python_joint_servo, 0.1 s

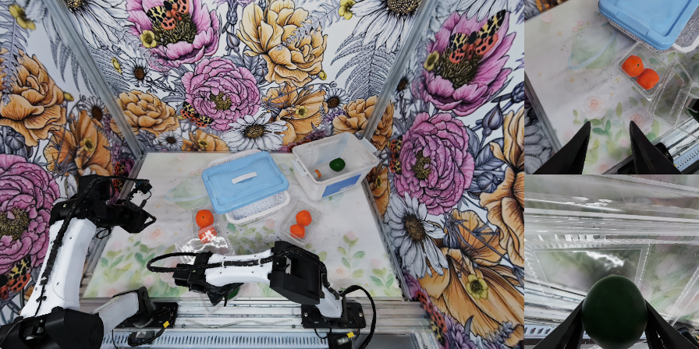R joints 81 118 87 -68 7 47, 76 35 39, 12 -17 -98, 55 -81 21, 66. L joints 15 65 65 -68 22 41, 247 305 209, 45 -27 -85, -51 -86 0, 51. Camera -123 -68 867, 64 -1 -76, 0 -100 1
right.servo_j([1.418, 2.055, 1.515, -1.181, 0.131, 0.819])
right.gripper.move(0.066)
left.servo_j([0.270, 1.127, 1.134, -1.181, 0.386, 0.716])
left.gripper.move(0.051)

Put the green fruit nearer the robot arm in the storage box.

right.servo_j([1.416, 2.052, 1.509, -1.179, 0.122, 0.816])
right.gripper.move(0.058)
left.gripper.move(0.052)
